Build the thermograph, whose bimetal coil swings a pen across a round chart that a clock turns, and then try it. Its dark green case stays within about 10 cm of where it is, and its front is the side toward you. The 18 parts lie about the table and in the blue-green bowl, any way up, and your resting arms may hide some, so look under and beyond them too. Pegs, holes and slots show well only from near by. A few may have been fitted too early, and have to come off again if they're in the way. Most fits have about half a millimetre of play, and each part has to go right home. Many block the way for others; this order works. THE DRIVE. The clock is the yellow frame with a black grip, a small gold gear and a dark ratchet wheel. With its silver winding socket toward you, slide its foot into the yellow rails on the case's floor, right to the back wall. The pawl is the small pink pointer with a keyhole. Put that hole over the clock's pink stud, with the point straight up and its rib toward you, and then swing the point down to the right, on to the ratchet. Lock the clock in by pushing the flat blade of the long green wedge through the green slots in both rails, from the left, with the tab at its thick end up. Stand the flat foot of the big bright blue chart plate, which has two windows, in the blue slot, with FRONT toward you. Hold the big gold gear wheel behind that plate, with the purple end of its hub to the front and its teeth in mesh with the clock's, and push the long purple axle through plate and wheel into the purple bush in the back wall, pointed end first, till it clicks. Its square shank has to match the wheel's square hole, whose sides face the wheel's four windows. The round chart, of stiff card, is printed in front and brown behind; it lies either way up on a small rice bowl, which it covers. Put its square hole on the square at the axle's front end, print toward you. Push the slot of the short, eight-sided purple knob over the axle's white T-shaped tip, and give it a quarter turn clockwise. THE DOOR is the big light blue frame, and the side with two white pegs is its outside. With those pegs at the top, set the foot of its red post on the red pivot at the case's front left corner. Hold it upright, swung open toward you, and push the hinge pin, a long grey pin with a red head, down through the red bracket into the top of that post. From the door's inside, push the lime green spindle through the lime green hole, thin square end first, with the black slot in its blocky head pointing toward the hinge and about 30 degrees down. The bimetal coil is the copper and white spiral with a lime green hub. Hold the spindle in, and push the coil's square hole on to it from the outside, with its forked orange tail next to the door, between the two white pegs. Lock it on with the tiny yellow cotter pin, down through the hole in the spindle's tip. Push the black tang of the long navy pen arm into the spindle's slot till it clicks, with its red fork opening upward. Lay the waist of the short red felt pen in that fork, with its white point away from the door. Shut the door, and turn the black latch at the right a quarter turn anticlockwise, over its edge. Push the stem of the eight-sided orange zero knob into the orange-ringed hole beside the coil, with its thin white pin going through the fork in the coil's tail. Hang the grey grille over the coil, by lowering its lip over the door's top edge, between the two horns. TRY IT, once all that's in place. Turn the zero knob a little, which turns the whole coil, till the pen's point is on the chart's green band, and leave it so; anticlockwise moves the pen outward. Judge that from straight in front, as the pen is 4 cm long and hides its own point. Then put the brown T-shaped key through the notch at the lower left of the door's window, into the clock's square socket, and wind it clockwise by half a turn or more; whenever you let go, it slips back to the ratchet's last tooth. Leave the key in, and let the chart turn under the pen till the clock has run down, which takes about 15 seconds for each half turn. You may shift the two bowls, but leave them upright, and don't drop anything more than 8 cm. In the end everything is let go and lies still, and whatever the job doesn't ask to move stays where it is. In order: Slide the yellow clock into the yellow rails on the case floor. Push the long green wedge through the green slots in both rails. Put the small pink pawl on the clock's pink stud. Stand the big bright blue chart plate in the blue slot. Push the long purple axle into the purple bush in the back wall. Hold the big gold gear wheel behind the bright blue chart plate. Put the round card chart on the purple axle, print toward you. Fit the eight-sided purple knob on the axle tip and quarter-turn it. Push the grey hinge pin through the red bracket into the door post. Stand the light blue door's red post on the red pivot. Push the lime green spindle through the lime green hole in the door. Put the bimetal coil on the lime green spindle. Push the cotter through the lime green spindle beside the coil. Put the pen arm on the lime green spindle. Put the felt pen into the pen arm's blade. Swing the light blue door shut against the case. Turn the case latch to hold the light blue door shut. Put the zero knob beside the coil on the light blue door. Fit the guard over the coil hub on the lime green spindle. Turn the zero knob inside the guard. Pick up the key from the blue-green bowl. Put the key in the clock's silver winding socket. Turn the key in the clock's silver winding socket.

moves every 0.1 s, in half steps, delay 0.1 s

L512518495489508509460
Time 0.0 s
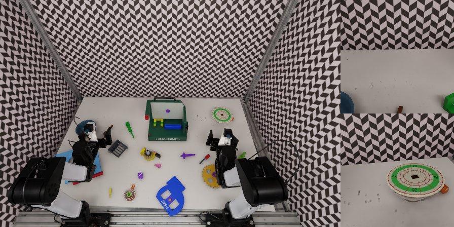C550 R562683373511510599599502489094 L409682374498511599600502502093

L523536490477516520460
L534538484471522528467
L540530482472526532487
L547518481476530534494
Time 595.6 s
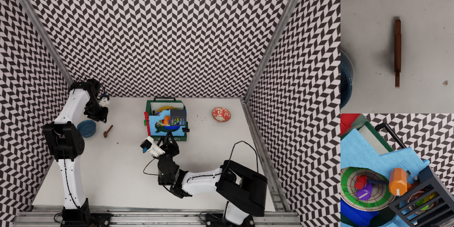C550 R494661354497499600564423501046 L406687388500600506598501479036

R495512552498496494500 L500568521504500499500
R495516552498496494500 L500568518504500499500
R494514545498496494500 L500560513
R497514539496498495500 L501564504499500498500
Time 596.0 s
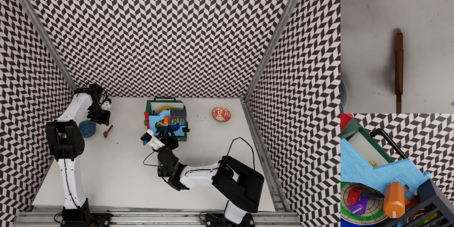C550 R494660362498498600564423500046 L406697390501600507598501479036

R498514531496498495500 L500558503497500500500
R495514528 L500552500
R499516533 L500548500
R501518531 L500542500
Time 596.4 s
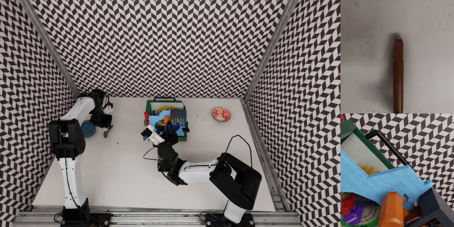C550 R494660366499498600564423499046 L406705389501600505598500479036

R501516531 L500536503
R500516524 L500528503
R497516515 L500526500499500498500
R496516511 L500526500
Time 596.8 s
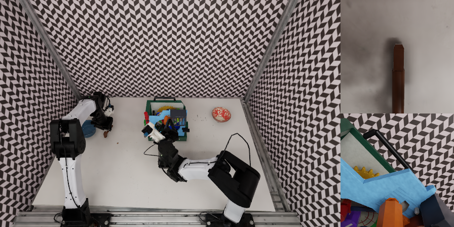C550 R494660369499498600563423499046 L406709389501600505598500479036

R498516510 L500528497
R499516508 L500528497
R501514507 L502528496
R500508503 L502524496
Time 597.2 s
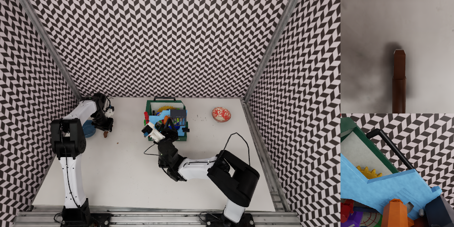C550 R494661370498499600563422501046 L406711390502600505598499479036

R498504501 L500518497
L502514496
L502512496
L500512494
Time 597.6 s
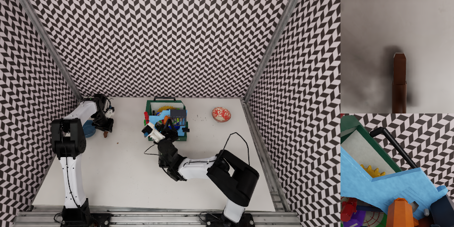C550 R494662370497500600562422502046 L406713390502600505598499479036

L500512494
L502510496
L502504499
hold
